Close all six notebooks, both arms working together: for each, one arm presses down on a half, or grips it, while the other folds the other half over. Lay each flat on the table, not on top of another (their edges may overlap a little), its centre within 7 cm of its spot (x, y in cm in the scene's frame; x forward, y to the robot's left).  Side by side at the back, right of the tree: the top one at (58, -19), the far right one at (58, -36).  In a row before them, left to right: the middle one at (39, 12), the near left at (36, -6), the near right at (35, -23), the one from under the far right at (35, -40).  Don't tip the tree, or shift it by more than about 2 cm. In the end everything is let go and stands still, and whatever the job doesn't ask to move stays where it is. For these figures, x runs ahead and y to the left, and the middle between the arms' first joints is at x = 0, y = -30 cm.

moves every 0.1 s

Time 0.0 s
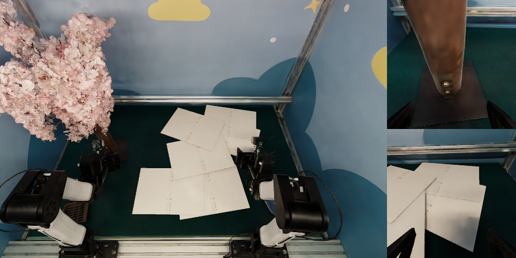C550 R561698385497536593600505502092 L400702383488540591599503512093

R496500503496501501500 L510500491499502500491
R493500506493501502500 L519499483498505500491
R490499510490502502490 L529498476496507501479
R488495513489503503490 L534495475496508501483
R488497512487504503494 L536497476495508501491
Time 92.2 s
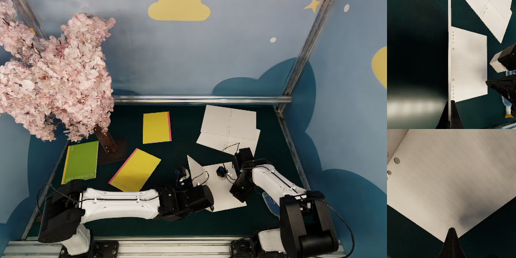C550 R544714339490599507560500580000 L504695332532577556587453514002

L505497500
L504497500
L503498500
L502499500
hold
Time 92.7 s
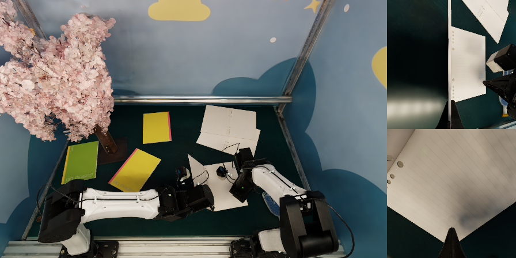C550 R544714339490599507560500580000 L505694332533576556586452514002

hold
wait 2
R492498507503498504500 L490496505497503501499
R484496514504497507500 L479491511494507501499
R476495522506496510500 L467492516494510503499
R470493528508496512500 L460496519495511505499
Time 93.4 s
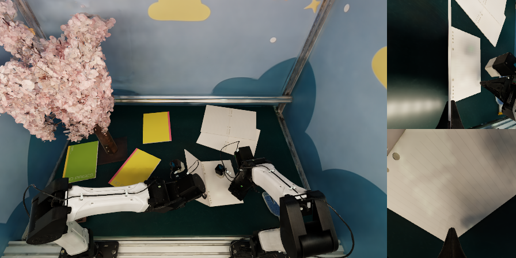C550 R541712342484598510558501581000 L498689337536576554586450513002

R466495530508495514500 L460504515496513508499
R466497530508496514500 L462510512496515509499
R465497532508496515500 L462511512496516509499
R464497533508496515500 L462509512496516508499
R464497534509496516500 L463507513497516508499
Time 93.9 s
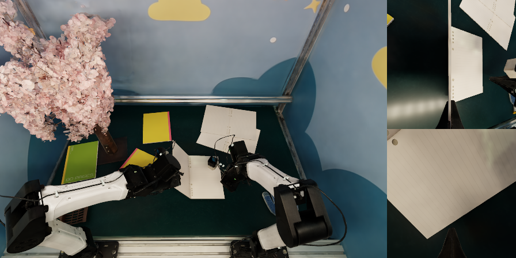C550 R530711352468593517553503585000 L481688347536579549590457504002

R464497534509496516500 L464506512497516507499
R464497533509497516500 L465507511497517507499
R463498534509497516500 L464507511496517507499
R462498535510496516500 L465507510496518507499
R462498535510496517500 L466507510496518506499
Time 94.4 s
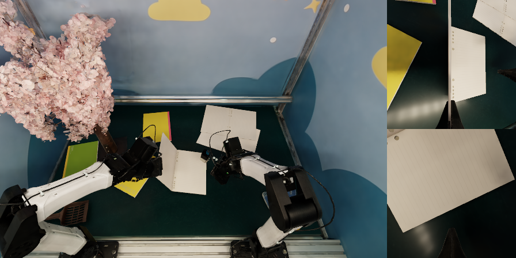C550 R518712362452585523548504588000 L464688357535582545593464494002

R462498536510496517500 L466507509497518505499
R462498536510496517500 L467506510497518505499
R462499536511496517500 L468505510498518504499
R460500536511496518500 L474506508498517503499
R459501537512496519500 L480505507498516502499
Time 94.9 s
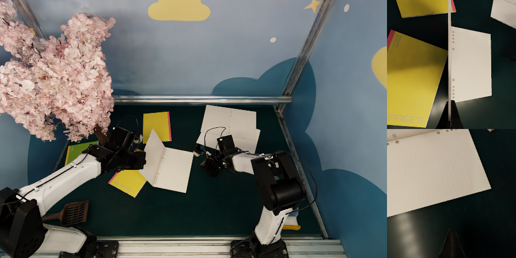C550 R506715372437572527543504590000 L447690364533585541594472482002

R462500535511496517500 L489505505497515500499
R465498532511496516500 L506504500499512507499
R467497531511497515500 L521504495500509513499
R476500522508498512500 L529505491502506519499
R484505514506499508500 L528507491503502522499
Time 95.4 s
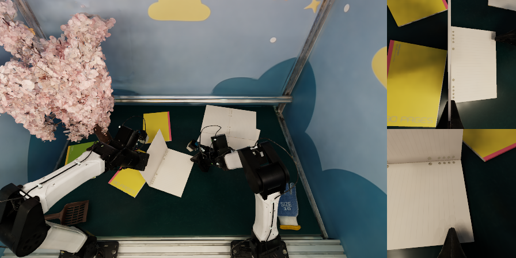C550 R496717382426560531540502592000 L451689363526588540594487468002

R492506507503499505500 L516508496504497521514
R494508504502500503500 L507507500504494519507
R496511501 L502506501504494516508
R497512500499500501500 L501507500503494516500
R498514498 L502509498503495518510
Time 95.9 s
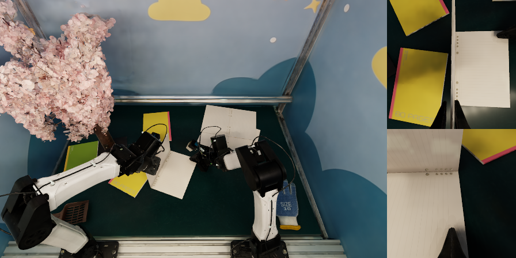C550 R495718383425558532539501592000 L457689362508587549594510468013

R499515496497500500500 L506510496504496519507
R500515496497501500500 L507509495505496520511
R500515496496501499500 L506509495505495521507
R500514496497501499500 L512513493505495515518
R500513496497501499500 L518518492504496510515
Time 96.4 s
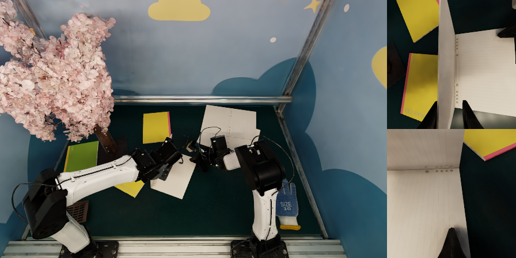C550 R495720383425558531540502592000 L464690360492581557590531468035

R500513496497501499500 L521525490503496505518
R500513496497501499500 L525529491503497503510
R500513496497501499500 L527533492504497501506
R500513496497501499500 L527537493504497499500
R500513496497501499500 L522540494503496500500
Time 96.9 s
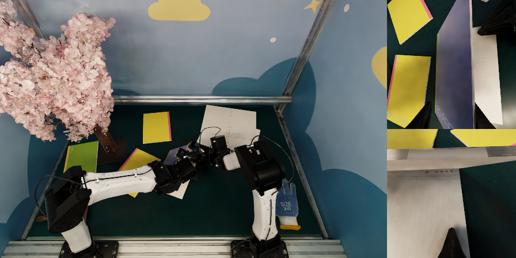C550 R495720383424557532540502592000 L476698356492578562589534469049

R501512496497501499500 L516544495501496500500
R499500498499500500500 L509544496500496502500
R497488501502499501500 L504543496499496502500
R500485500 L503531496499496503500
R502482499 L503521495499496504500
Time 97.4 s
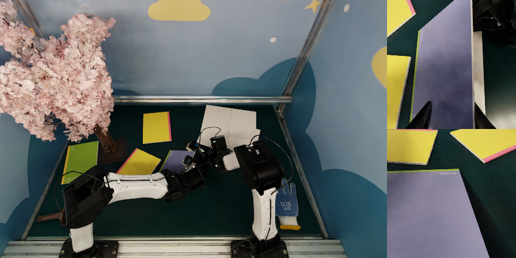C550 R495720383424557532540502592000 L482708355494577564590532470049

R511480496 L503510492499496504500
R518478495 L503503490498497504500
R518478495503499502500 L500501490498497504500
R517476498505498502500 L495501490497497505500
R513476499505497503500 L491500490497497506500
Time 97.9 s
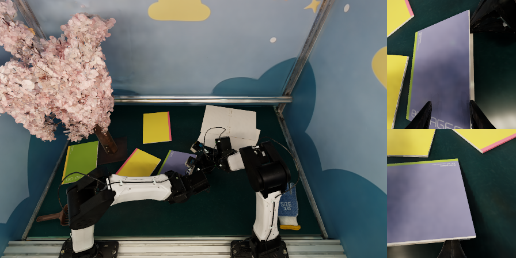C550 R501719380426559531541505591000 L485706352493577564590532471049

R510476498506497503500 L491498491498497505500
R509476499506497503500 L492497492498497504500
R507476499506497503500 L492495493498497503500
R507476500507497503500 L493492493499498502500
R507477500506497503500 L494490493
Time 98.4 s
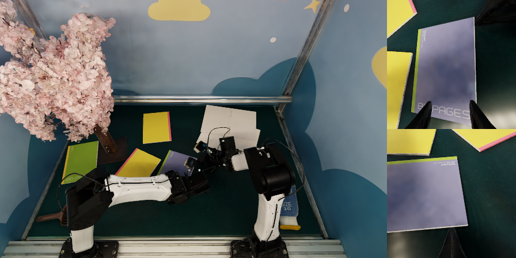C550 R504717379425559531541505591000 L484704351491577563590534471049

R507479499506497503500 L495491493
R504479501506497503500 L494496495499498503500
R502480501506497503500 L494499496498497503500
R501480502506497503500 L495500497498497503500
R501480502506497503500 L495501497499498502500
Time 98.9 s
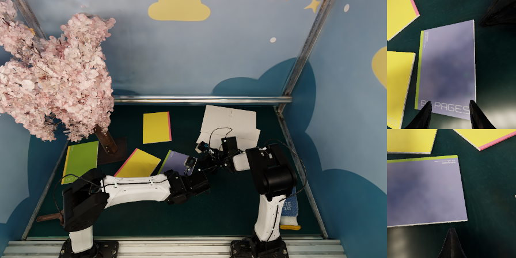C550 R505717379425559530540505591000 L484702350491577563590534471049

R501480502506498503500 L495502497499498502500
R501480503506498503500 L495504497499498503500
R500483503505498502500 L495503497499498503500
R499490502503498502500 L496503498
R499497501 L498503499
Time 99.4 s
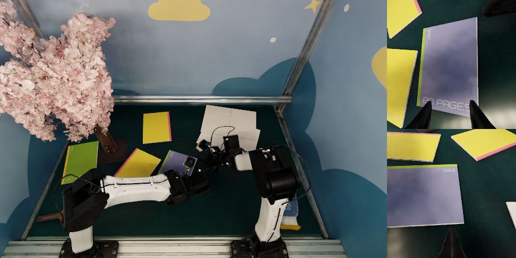C550 R506712379423556531538501592000 L483702349489577563590535473049

L500503500
L501503500
L501503500
L500504500
L500504500
